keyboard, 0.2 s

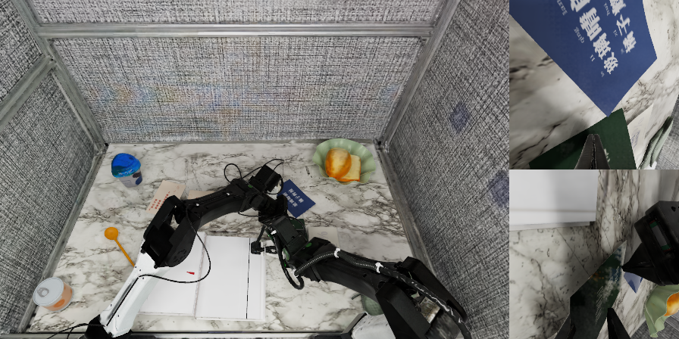R 103 828 399, 0 80 60, 1 -60 80, 27. L 103 869 507, 63 77 3, 78 -63 0, 0. Camera 888, 0 77 64, 100 0 0

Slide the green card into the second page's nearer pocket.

R> w1 x1
